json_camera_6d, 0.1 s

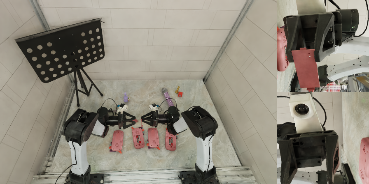R 31 168 876, -100 1 1, 1 70 71, 24. L -30 170 843, 100 1 3, 3 -64 -77, 53. Camera 902, 3 -63 -78
{"right": {"position": [0.031, 0.168, 0.876], "rotation": [0.000, -0.714, 0.700, 0.012, 0.700, 0.714], "gripper": 0.024}, "left": {"position": [-0.030, 0.170, 0.843], "rotation": [-0.016, -0.769, 0.640, 0.028, -0.640, -0.768], "gripper": 0.053}}

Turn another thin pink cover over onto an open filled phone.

{"right": {"position": [0.031, 0.157, 0.861], "rotation": [-0.026, -0.766, 0.642, -0.020, 0.643, 0.766], "gripper": 0.013}, "left": {"position": [-0.030, 0.171, 0.843], "rotation": [-0.017, -0.768, 0.641, 0.028, -0.641, -0.767], "gripper": 0.052}}
